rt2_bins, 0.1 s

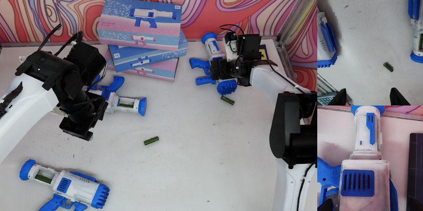R 590 -283 51, 64 10 -76, 16 -99 0, 92. L 296 130 194, 2 -10 -100, 93 -37 5, 55. Camera 20 -17 795, 49 -3 -87, -3 -100 2

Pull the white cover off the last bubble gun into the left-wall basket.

0 128 128 128 128 128 128 0 127 127 127 127 129 129 103
